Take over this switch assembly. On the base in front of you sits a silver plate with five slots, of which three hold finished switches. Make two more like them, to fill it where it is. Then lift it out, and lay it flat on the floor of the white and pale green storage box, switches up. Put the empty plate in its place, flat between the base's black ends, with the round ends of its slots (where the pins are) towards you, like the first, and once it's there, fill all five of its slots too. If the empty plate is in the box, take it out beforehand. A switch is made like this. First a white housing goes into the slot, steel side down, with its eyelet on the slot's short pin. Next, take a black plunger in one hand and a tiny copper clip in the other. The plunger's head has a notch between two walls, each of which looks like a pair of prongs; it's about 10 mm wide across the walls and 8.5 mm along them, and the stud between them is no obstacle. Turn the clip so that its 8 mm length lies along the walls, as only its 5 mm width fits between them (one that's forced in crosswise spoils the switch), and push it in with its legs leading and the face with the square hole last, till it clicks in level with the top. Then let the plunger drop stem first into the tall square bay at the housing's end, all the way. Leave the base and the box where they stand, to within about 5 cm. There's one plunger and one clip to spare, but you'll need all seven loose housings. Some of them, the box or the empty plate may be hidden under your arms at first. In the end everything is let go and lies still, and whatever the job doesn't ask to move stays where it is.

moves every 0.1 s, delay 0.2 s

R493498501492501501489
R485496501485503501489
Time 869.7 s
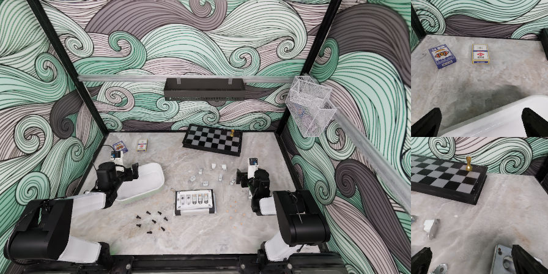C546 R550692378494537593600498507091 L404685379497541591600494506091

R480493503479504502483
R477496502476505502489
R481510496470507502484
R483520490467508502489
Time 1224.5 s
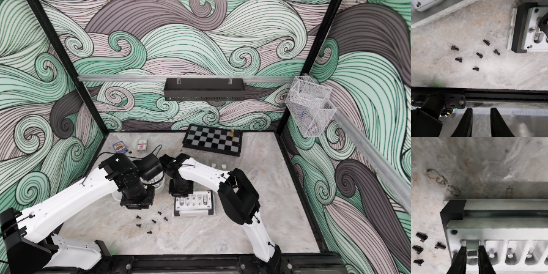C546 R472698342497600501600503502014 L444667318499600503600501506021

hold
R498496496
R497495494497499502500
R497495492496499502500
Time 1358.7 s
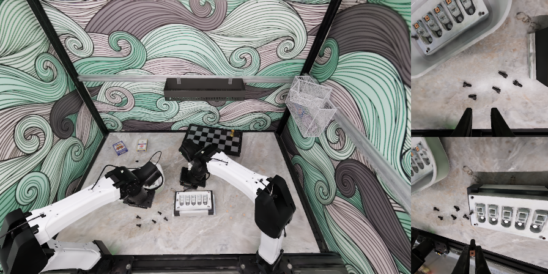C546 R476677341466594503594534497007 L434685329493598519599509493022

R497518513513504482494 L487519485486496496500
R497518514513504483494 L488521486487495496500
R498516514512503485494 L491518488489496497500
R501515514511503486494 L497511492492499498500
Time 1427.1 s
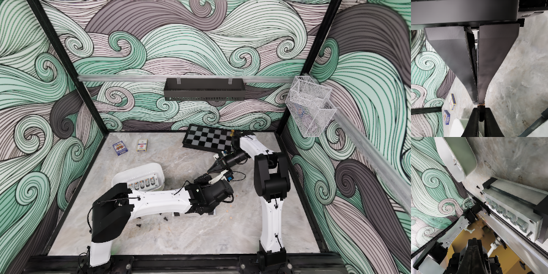C546 R500675360414541469550578463000 L501677358499543590547580462007

R503499497494499500500 L505496500501500496494
R504498498495500500500 L505496500501500496494
R505497499495500500500 L505497500501500496494
R505498499495500500500 L504498499
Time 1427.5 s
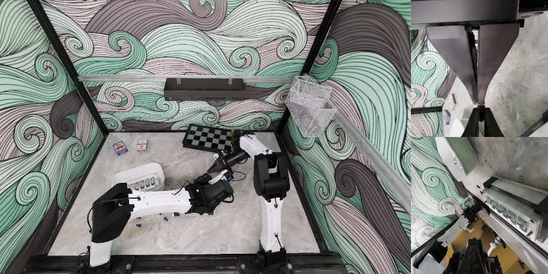C546 R501674361414540469550579464000 L501676358499542591548580463007

R506499500495500500500 L504499499
R506500499495500501500 L503501498
R507501500494500501500 L502502498
R506502500494501500517 L502503498
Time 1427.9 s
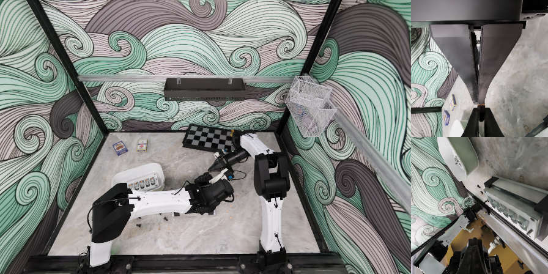C546 R501673361414541469550579464000 L502675359500540592550579465007

R505502500495501500517 L501503498
R505503500495501500512 L500502498
R505504500496501500500 L498500500
R505504500496501500500 L497499501
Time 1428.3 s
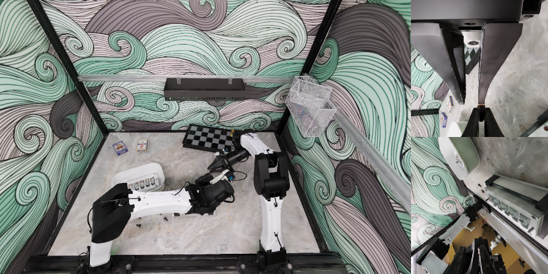C546 R501672361414540468550579463016 L503676358502542591550578463007

R505504500496501500500 L497500501
R505504500496501500500 L498500501
R505504500496501500500 L497499501
R504503500 L497499501
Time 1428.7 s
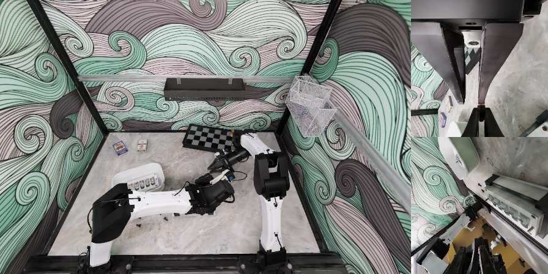C546 R502672361414539468549578462016 L503676358503543590551577462007

R503503500 L497499501
R503503500 L497499501
R503502500 L497499501
R503502500 L497499501
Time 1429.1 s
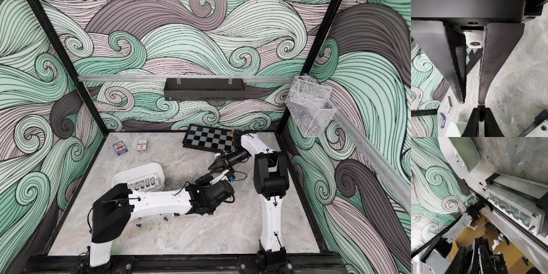C546 R502672361413537468548578460016 L503676358503543590551577462007

R503502500 L497499501
R502502500 L497499501
R502502500 L496499501
R502503500 L496499501
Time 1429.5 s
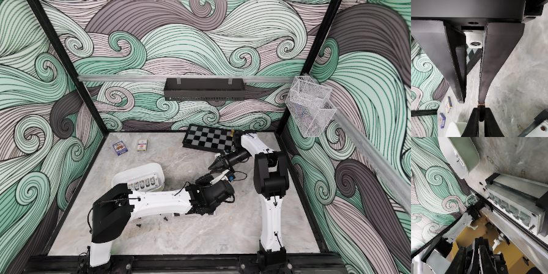C546 R502672361413537467548577459016 L503676358503542591551577462007

R502502500 L496499501
R501502500 L497499501
R501502500 L497499501
R501502500 L497499501
L497500501
L499502500
R499496501 L498507498498501502494
R499496501 L498507498497501502494
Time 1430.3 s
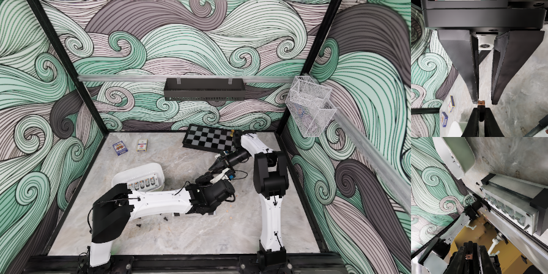C546 R503674361414539466551576460016 L503674358501540592552578465007

R499496501 L498507498498501502494
R499496501 L498507499498501502494
R499496501 L498507499498501503494
R499496501 L498506498498501503494
R499496501 L498506498498501502494
R499496501 L498505499498501502494
R499497501 L499505499
R499496501 L499504499
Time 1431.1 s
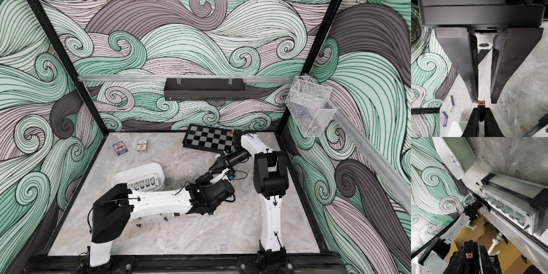C546 R503674361414539466551576460016 L503675358502541591551578464007

R499497500 L499502499
R499497500
R499498500
hold
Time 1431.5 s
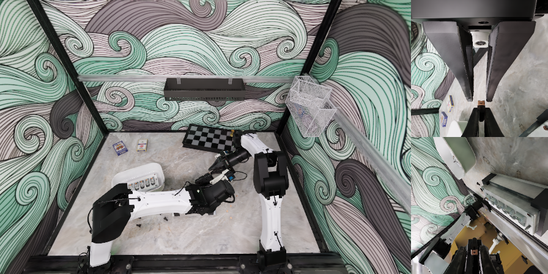C546 R503674361414538467550577459016 L503675358502542591550578463007

hold
R500498498
R501498496
R500499495
R498501495
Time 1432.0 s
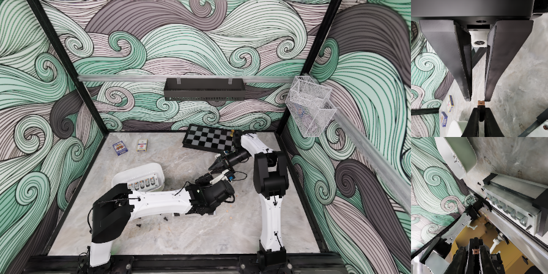C546 R502673361414538467550577459016 L503675358502542591550578463007

R497502497
R497503499
R497503501
R497503501
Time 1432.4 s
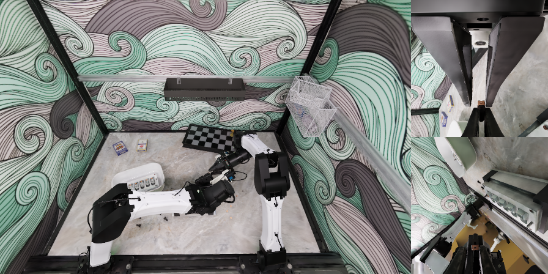C546 R503673359414538467549576458016 L503675358502542591550578463007

R497502501
R497502501
R497502501
R498501501
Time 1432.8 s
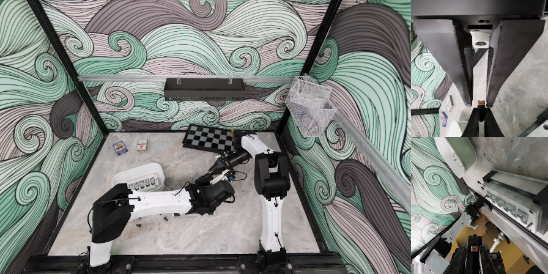C546 R502673359414538467549577459016 L503675358502542591550578463007

hold
hold
hold
hold
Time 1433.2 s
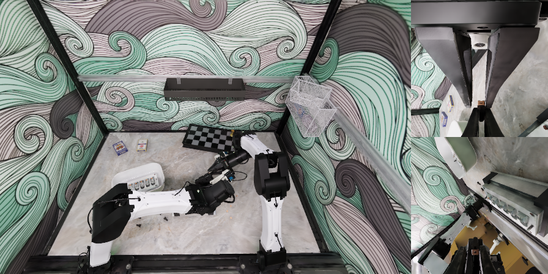C546 R502673359414538467549577460016 L503675358502542591550578463007

hold
R501501498
R503502498
R502501498
R502501499
R502501499
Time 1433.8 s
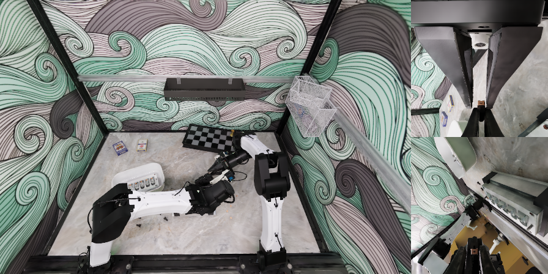C546 R502674359414538467549577459016 L503676358501542591550578463007

hold
hold
hold
hold
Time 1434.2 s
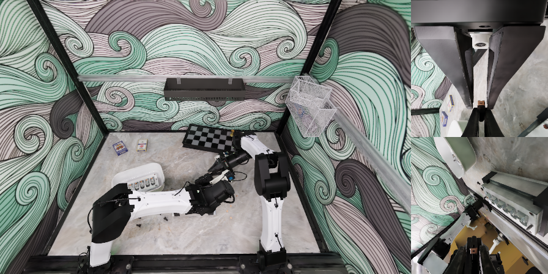C546 R502674359414538467549577460016 L503676358501542591550578463007

hold
hold
hold
hold
hold
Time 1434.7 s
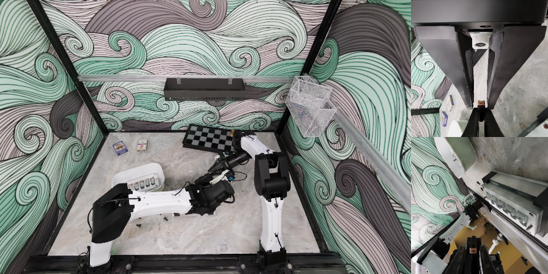C546 R502674359414538467549577460016 L503676358501542591550578463007

hold
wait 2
R500500500500499499484
R500500500500499499484
R500500500500500500494
